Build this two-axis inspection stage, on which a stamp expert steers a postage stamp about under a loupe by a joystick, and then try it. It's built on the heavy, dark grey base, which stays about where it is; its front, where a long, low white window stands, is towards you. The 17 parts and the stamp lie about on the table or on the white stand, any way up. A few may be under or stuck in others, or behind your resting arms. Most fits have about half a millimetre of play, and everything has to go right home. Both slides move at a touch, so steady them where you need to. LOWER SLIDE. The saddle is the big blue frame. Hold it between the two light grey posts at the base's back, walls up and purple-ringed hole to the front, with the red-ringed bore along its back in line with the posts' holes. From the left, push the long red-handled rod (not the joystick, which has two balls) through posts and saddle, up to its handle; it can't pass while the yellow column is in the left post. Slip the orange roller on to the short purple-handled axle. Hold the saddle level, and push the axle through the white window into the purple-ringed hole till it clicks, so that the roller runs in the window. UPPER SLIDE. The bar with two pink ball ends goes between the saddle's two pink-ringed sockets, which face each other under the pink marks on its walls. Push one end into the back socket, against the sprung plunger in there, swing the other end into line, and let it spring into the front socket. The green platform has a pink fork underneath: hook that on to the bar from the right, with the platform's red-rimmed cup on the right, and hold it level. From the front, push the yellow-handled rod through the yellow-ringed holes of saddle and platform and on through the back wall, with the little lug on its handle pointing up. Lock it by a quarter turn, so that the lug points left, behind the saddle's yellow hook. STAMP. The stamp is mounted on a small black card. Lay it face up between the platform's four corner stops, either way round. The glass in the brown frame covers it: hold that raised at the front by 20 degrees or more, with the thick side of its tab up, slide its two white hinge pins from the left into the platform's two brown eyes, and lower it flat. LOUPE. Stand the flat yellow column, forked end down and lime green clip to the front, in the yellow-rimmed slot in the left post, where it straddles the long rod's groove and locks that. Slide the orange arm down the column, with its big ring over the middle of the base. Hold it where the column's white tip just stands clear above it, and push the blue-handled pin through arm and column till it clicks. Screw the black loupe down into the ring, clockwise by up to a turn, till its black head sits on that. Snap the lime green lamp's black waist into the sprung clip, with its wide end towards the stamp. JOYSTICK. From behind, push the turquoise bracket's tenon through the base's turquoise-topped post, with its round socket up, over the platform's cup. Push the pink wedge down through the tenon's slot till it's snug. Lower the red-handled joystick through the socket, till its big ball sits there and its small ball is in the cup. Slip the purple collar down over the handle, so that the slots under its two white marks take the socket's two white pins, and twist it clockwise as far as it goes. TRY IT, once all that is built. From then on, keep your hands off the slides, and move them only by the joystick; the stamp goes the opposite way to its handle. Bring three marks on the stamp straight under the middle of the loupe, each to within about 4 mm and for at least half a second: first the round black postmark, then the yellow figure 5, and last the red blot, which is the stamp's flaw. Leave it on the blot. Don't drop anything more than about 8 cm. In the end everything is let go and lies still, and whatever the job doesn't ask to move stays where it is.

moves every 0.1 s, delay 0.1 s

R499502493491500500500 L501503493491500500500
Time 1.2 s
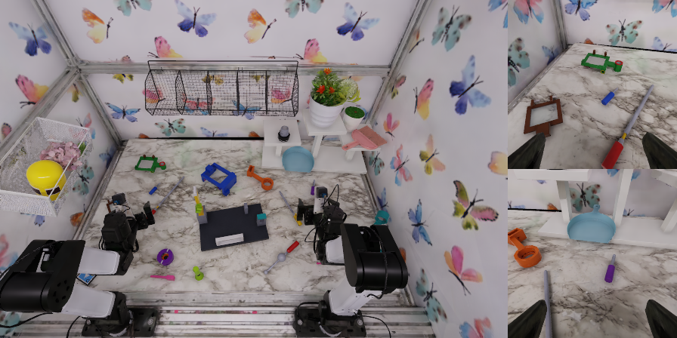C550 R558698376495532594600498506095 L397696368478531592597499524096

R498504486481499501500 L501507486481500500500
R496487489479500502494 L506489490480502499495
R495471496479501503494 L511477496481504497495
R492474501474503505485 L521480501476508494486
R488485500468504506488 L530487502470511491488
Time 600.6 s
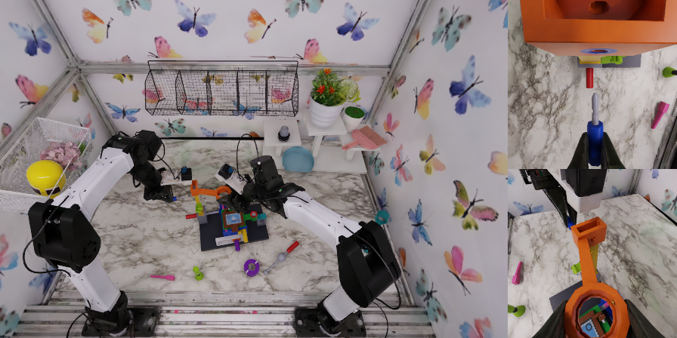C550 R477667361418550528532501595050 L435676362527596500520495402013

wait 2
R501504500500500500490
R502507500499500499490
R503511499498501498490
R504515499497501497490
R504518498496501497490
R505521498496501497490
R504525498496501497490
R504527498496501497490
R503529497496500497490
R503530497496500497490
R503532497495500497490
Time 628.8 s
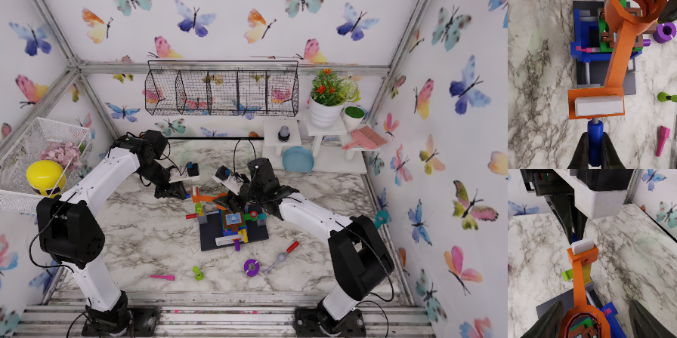C550 R474669364416545531531493595063 L445676365545589499514492401013

R512533486486501489500
R512532486487501489500
R511530487488501490500
R509526488489501491500
R508523489490500493500
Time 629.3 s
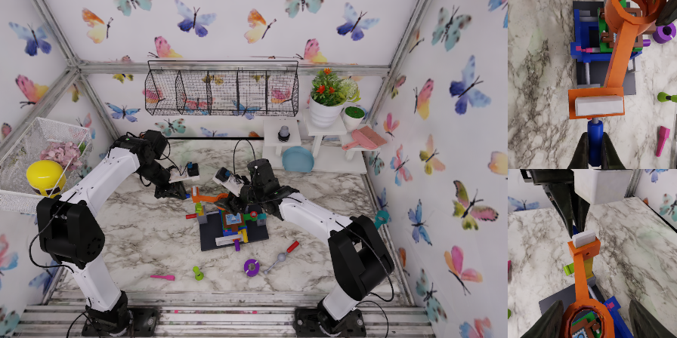C550 R475671363418549530531495595063 L445676365545589499514492401013

R508522490491500493500
R507520491492500494500
R507519492492500494500
R506518492493500494500
R506517493493500495500
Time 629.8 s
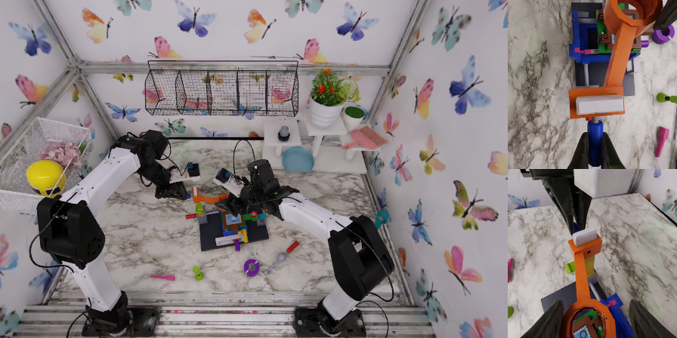C550 R476672363418550528531497595063 L446676365545589499514492401013

R506516493493500495500
R505516493493500495500
R505516493494500495500
R505516493494500495500
R505516493494500495500
R505516493494500495500
R505516493494500495500
R505516493494500495500
R505516493494500495500
R505515493494500495500
R505515493494500495500 L502500500499501500500
R505516493494500495500 L504500499499501499500
R505516493494500496500 L504500499
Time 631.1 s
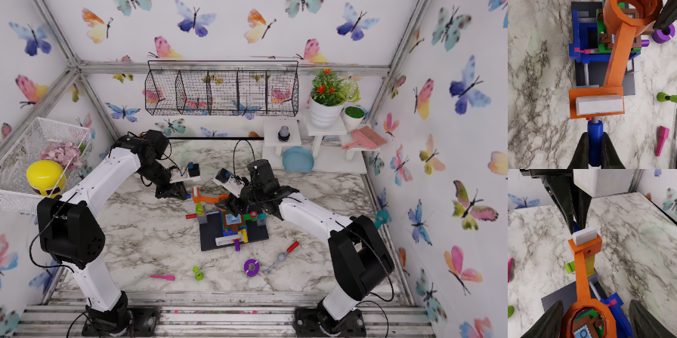C550 R476672363418551528531497595063 L446676365544590499514492401013

R505515493494500496500 L504500499
R505516493494500495500 L504500499
R505516493494500495500 L504500499
R505515493494500496500 L504501499
R505515493494500496500 L504501499
R505515493494500496500 L503500499
R505515493494500496500 L503500499
R505516493494500495500 L503500499
R505516493494500495500 L503501499
R505515493494500496500 L503501499
R505515493494500496500 L502501499
R505516493494500496500 L502501499
R505515493494500496500 L502501499
R505515493494500496500 L503501499
R505515493494500496500 L503501499
R505516493494500496500 L502501499
R505516493494500495500 L502500500
R505516493494500495500
R505515493494500496500
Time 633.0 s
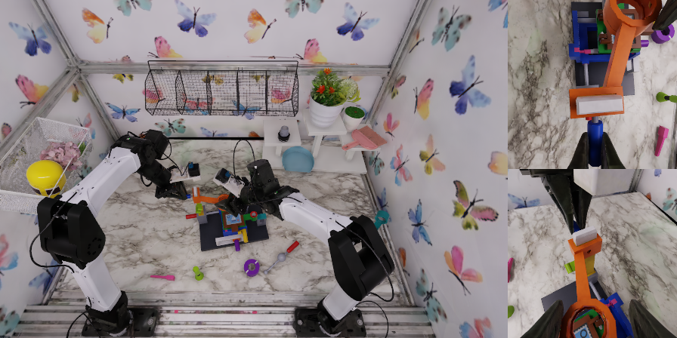C550 R476672363419551528531497595063 L446676365545589499514492401013

R505515493494500496500
R505515493494500496500
R505515493494500496500 L504499501501501498500
R505515493494500496500 L507497502502501496500
R505515493494500496500 L510496503502502495500
R505516493494500496500 L514495504503502494500
R505515493494500496500 L516495503502502494500
R505515493494500496500 L518495504502502494500
R505515493494500496500 L521493505503503492500
R505516493494500496500 L524492505504504491500
R505515493494500496500 L527490506505504490500
R505516493494500495500 L530488507506505488500
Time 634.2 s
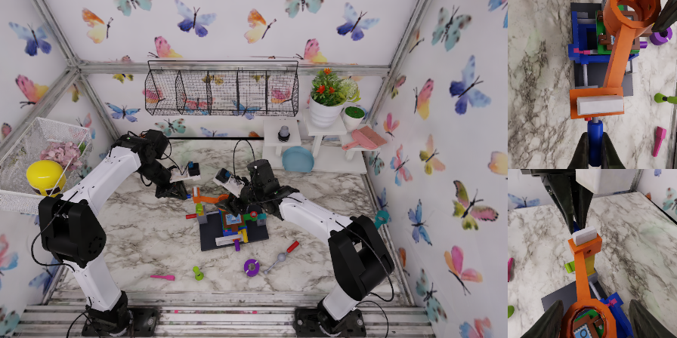C550 R476672363419551528531497595063 L446676365545589498514490402013

R505516493494500495500 L529489507506505488500
R505515493494500496500 L529489507506505488500
R505515493494500496500 L524490507506504490500
R505515493494500496500 L520492506505504492500
R505515493494500496500 L520492506505503492500
R505515493494500496500 L517494505504503493500
R505515493494500496500 L514495505504503495500
R505515493494500496500 L513496504503502495500
R505515493494500496500 L510497504503502496500
R505515493494500496500 L507498503502501498500
R505515493494500496500 L506499502
R505515493494500496500 L506499502
R505515493494500496500 L506499502
R505515493494500496500 L506499502
R505516493494500496500 L506499502
R505515493494500496500 L506499502
R505515493494500496500 L506499502
R505515493494500496500 L505499502
R505516493494500495500 L505499502
R509514489492500494500 L502500501501501499500
R514513486489500493500 L499500500500500500500
R518506483489499493500 L499500500500500500514
R517487487495499497500 L500500499500500500514
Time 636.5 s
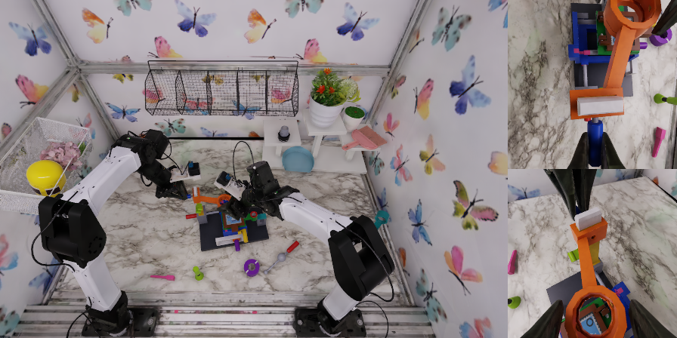C550 R478677360422558524532503595063 L447676365546589498515490402015

R516470493 L497502499499500501509
R514460496504499505500 L491504498498499505500
R510458499506498507500 L487506498498498507500
R505461501506498507500 L486507498498498508500
R500463503507497508500 L486507498499498508500
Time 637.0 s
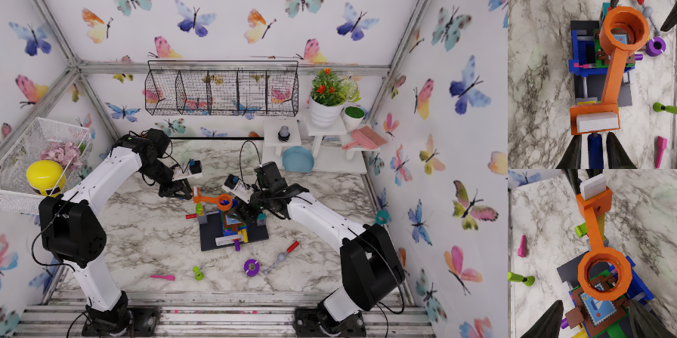C550 R486676355427565521533508594063 L450674365552585498512490401026

R498463505508497509500 L487506498499498507500
R497462507509498509500 L490505499499499506500
R497460508510498510500 L493504498499499504500
R496459508511498510500 L495502499
R496459508511498510500 L498501500
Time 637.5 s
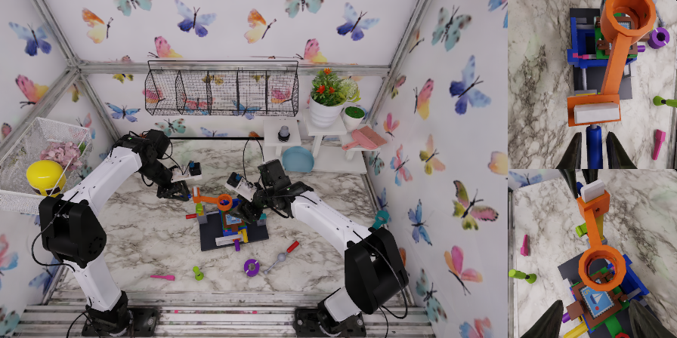C550 R488674355426564521533507594063 L448676365547588497514490401026

R495461508510498510500
R495464507509498509500
R494466506509498509500
R494467506508498509500
R494467506508498509500
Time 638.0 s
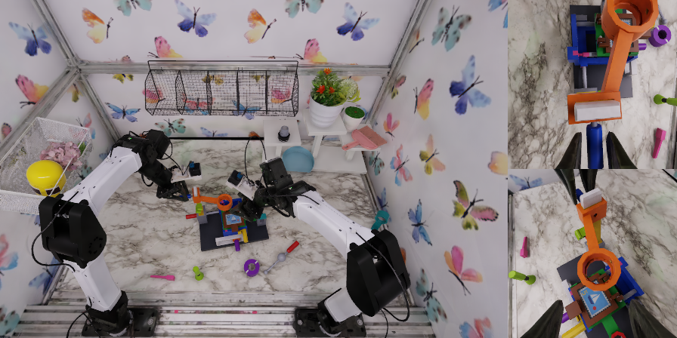C550 R488672356426563522533506594063 L447676365546589497514490401026

R494468506508498509500
R495471505508499508500
R496479504506499506500
R497490503503500503500
R498498503
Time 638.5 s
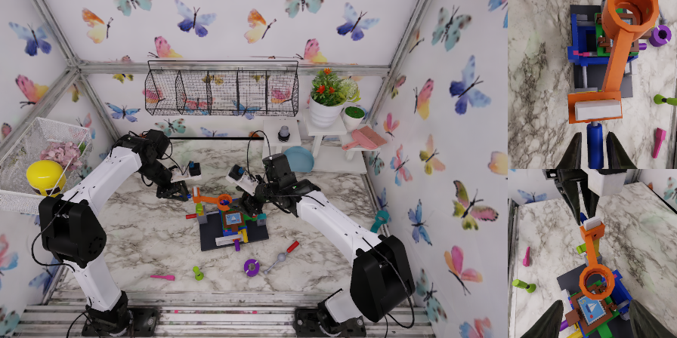C550 R487664357421556525531501595063 L447676365546589498514490401026

R500503502
R500504501
R500504500
R500504500
R500504500
R500504500
R500504500
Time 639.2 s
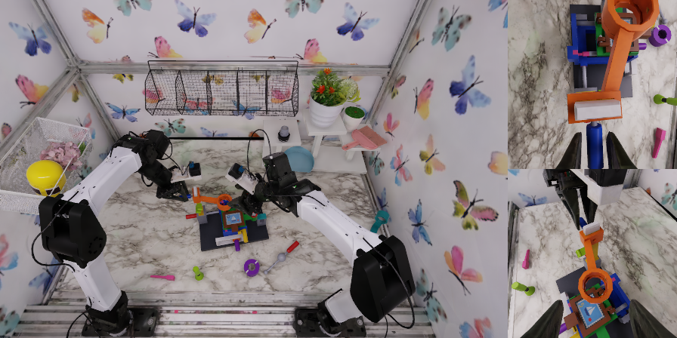C550 R487663357420555526531500595063 L447676365546589497514490402026

R500504500
R500504500
R501504501
R501504501
R501504500
R500503500
R500502500
R500502499
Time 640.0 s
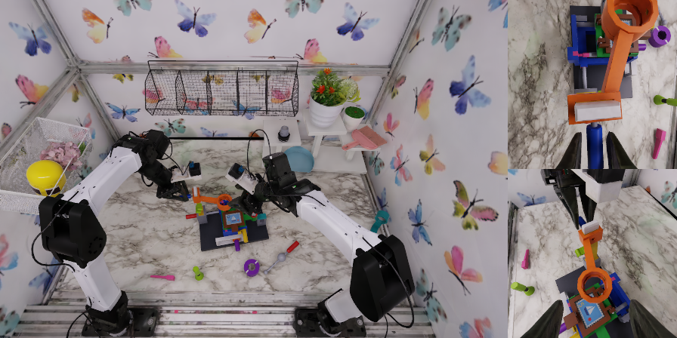C550 R487663358421555526532501595063 L447676365546589497514490402026

hold
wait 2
R519509505493511495500 L496492500501501498500
R537518511487522490500 L492484499501502496500
R560520516483532488500 L489480504506502491491
R574517517483539487500 L489476508511501487491
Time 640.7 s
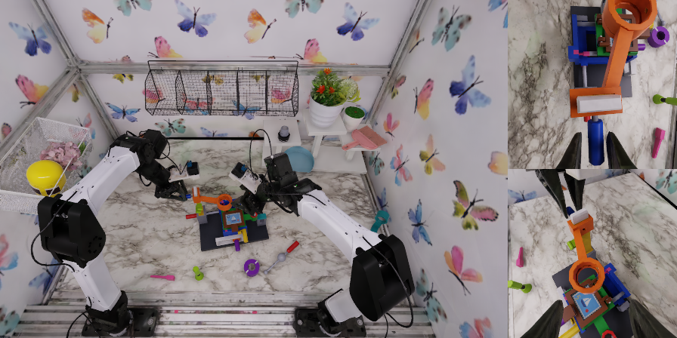C550 R492667360427561530542505591063 L445675365548588498514489402024

R582510511485541488500 L489480506515499485486
R583507504486541488500 L489484502517498485491
R584508496486541489500 L490495500516498488487
R584510491486542489500 L490504502515498492491
R584510483486542489500 L496513498508500496500
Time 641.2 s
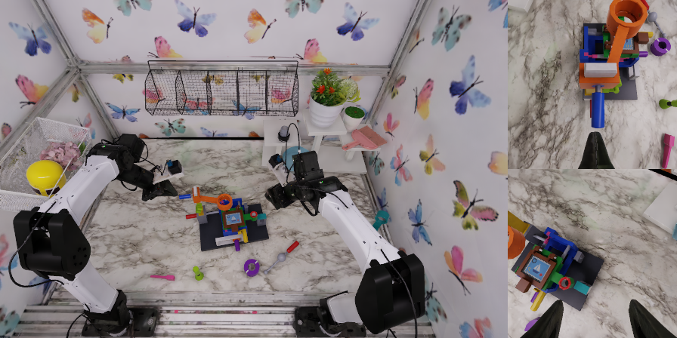C550 R522670366458577549582509556063 L439673364561579510519497402001

R583508477487541489500 L502517494501501498500
R577505472488539490500 L505509497
R571503469490537491500 L504502499
R551500476494526494500 L503497502503501499500
R534497484498516497500 L503497501
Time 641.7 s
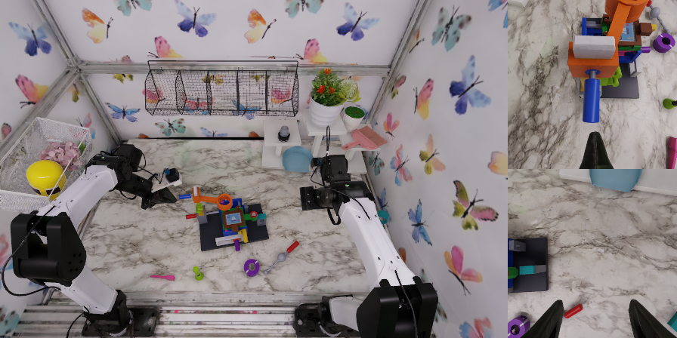C550 R551671360492586550599504509063 L437679362562578511520497402000

R517497490500508498500 L503497500
R508498493500503499500 L503497500
R503499494 L502496500
R503499494 L501497499
R503499495 L501497499
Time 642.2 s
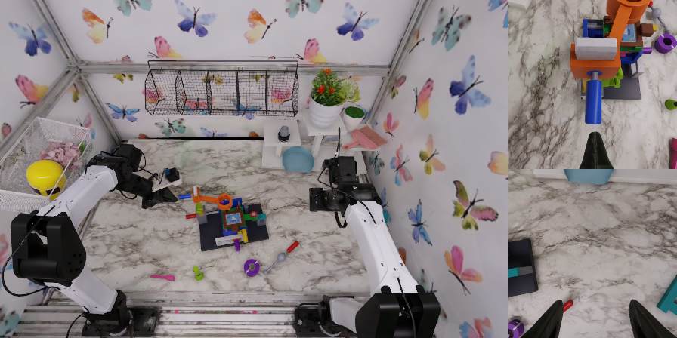C550 R557671358498587550600502500063 L438679363563577512520498402000

R503499495 L501498499
R502499496
R502499497
R501500498
hold
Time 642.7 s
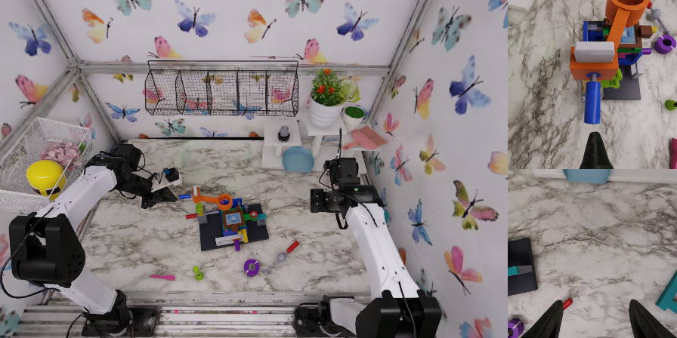C550 R557670357499587550600502500063 L438678363563577512520499402000

hold
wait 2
L504501502
L507501504500501500500
L510499504501502499500
L510497505501501498500
